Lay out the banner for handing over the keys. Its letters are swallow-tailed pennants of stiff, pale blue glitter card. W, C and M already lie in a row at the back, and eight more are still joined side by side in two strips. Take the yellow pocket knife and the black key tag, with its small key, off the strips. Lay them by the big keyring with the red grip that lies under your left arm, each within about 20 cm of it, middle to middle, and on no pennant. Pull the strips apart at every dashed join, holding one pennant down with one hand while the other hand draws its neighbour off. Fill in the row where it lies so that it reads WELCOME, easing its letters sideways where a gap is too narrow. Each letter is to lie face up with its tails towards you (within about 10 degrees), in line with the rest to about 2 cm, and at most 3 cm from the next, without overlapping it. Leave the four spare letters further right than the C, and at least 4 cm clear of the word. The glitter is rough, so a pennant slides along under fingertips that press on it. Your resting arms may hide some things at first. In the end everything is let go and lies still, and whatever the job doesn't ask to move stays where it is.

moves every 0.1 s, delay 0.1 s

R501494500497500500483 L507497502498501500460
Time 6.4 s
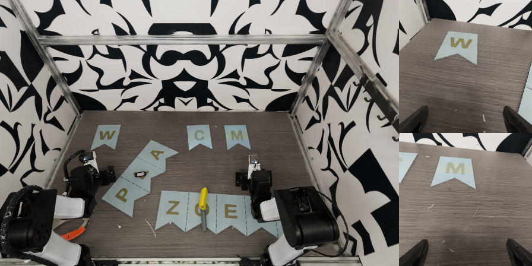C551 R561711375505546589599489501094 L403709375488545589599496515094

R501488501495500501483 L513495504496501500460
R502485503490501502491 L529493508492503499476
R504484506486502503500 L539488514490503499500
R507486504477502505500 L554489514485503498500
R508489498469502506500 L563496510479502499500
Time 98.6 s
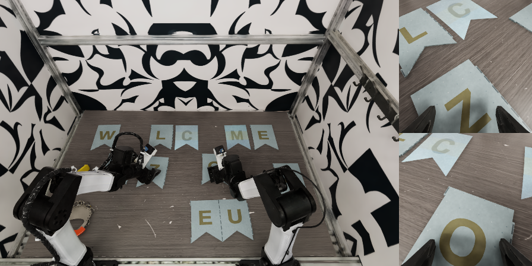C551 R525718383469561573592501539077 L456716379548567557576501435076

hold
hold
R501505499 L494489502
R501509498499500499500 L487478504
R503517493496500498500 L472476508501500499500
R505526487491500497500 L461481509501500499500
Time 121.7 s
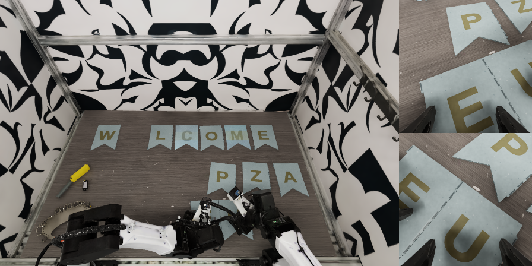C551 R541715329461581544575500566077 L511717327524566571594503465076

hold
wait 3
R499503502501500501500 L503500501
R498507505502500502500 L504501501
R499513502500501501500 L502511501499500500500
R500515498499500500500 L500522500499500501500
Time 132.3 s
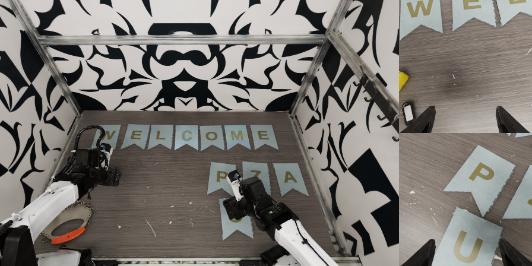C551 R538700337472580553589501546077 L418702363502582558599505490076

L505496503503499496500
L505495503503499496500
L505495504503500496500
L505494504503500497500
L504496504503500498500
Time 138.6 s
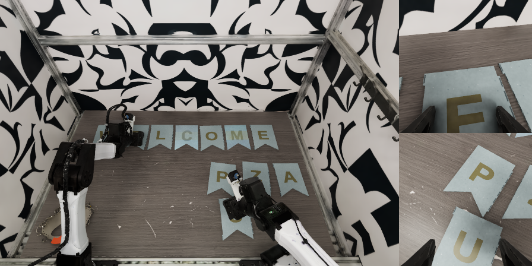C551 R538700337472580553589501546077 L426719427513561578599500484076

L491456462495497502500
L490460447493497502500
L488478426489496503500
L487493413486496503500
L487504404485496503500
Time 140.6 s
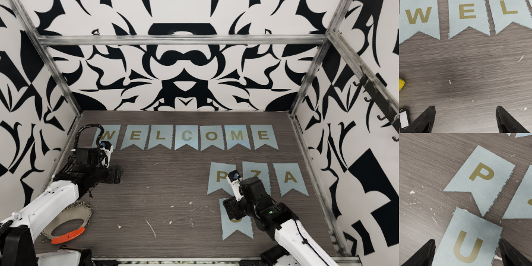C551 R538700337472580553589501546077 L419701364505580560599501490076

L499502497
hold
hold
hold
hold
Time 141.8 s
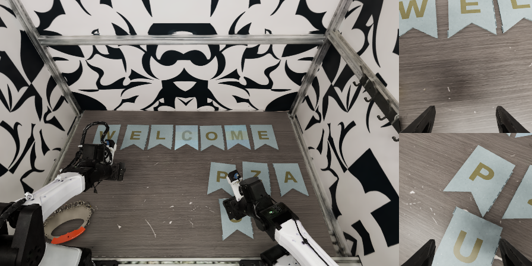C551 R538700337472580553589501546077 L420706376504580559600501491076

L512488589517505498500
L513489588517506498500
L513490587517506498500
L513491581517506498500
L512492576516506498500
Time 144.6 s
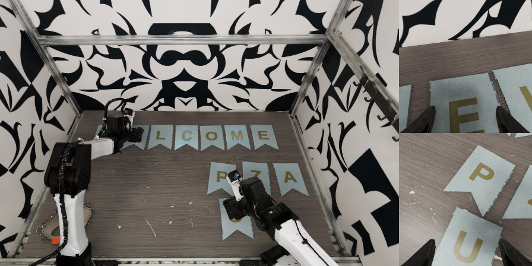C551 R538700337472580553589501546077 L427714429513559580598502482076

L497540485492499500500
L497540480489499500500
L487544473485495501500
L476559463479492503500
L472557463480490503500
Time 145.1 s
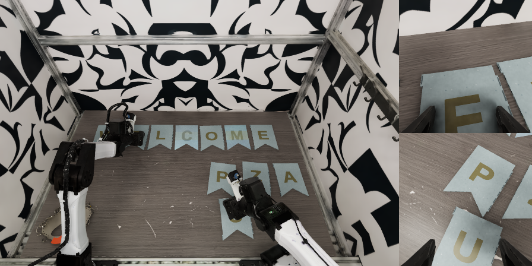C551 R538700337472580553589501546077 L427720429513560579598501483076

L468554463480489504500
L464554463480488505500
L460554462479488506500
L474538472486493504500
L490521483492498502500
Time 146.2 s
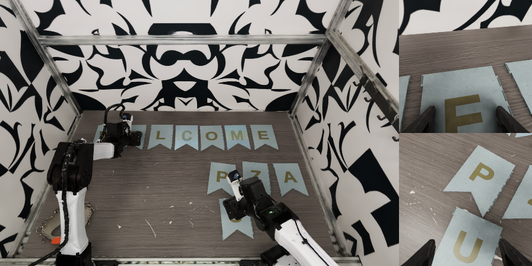C551 R538700337472580553589501546077 L424719428511561579599500486076

L494456462495498502500
L493461447493498502500
L491481425488497502500
L490497411485496503500
L489507402483496503500
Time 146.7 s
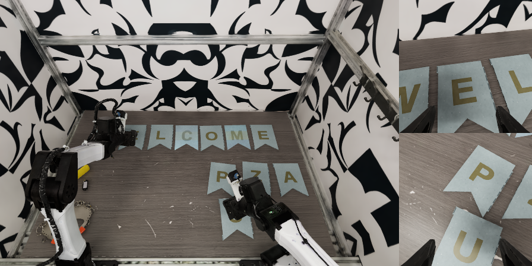C551 R538700337472580553589501546077 L423704410511564576599500486076

L489508402483495503500
L489501409485495503500
L489498414486495503500
L491498425487496502500
L492503432486496502500
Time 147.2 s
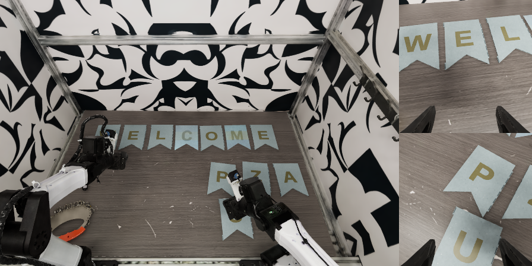C551 R538700337472580553589501546077 L420699378507572569599501489076

L494510445486496502500
L494515454487496501500
L496517466488497501500
L496517474490497501500
L496514480492497501500
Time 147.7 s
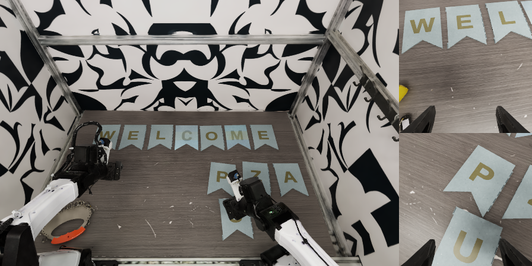C551 R538700337472580553589501546077 L419698368506577564599501489076

L497512482494497501500
L497511483494497501500
L497511484494497501500
L497510487495498501500
L498506491497498501500
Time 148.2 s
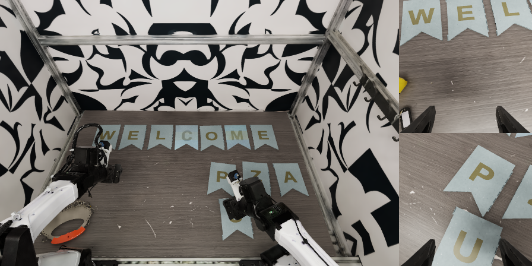C551 R538700337472580553589501546077 L418700365505579561600501491076

L499504495
hold
hold
hold
hold
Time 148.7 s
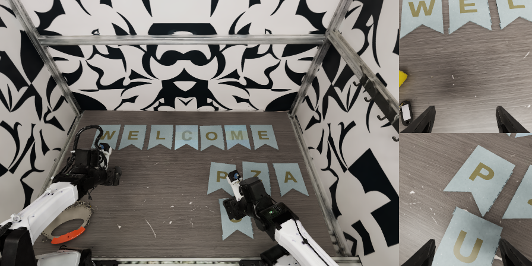C551 R538700337472580553589501546077 L418701363503580559600502492076

hold
hold
hold
hold
hold
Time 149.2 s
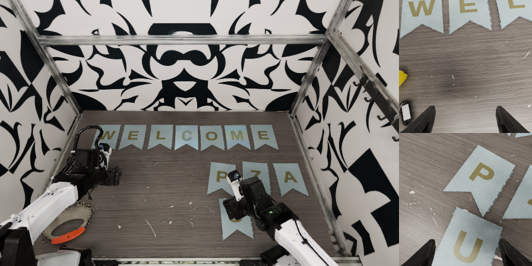C551 R538700337472580553589501546077 L418701363503580559600502492076

hold
hold
hold
hold
hold
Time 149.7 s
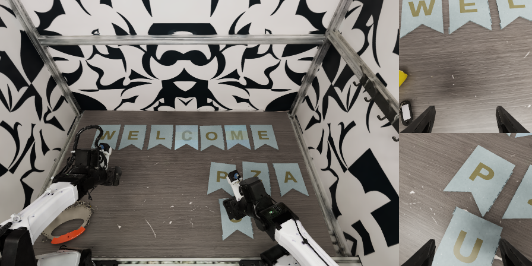C551 R538700337472580553589501546077 L418701363503580559600502492076

done
